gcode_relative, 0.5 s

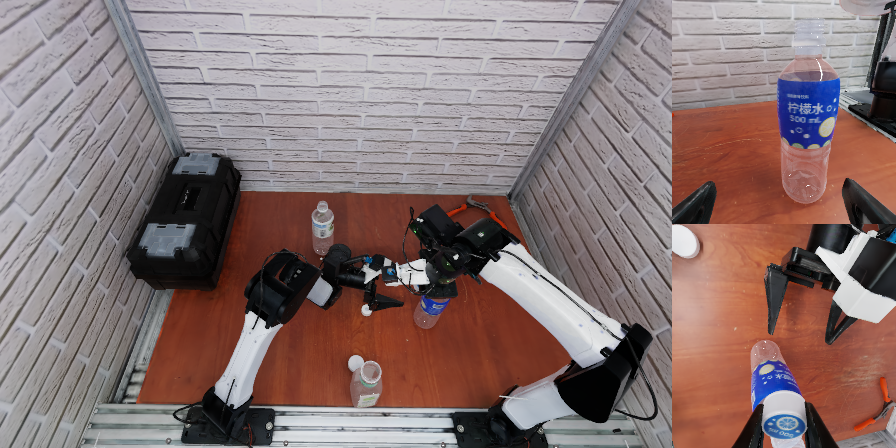R 254 -125 218, 23 11 -97, 97 7 24, 29. L 312 -100 97, -21 -98 -1, -98 21 -3, 92. Camera -128 84 897, 63 -1 -78, 1 -100 2

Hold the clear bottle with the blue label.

T1 G91 G1 X-1.9 Y-7.9 Z12.2 A0.9 B-1.3 C-1.3 S18.6
T2 G91 G1 X-10.2 Y-6.3 Z0.5 A0.4 B1.2 C-1.8 S92.4
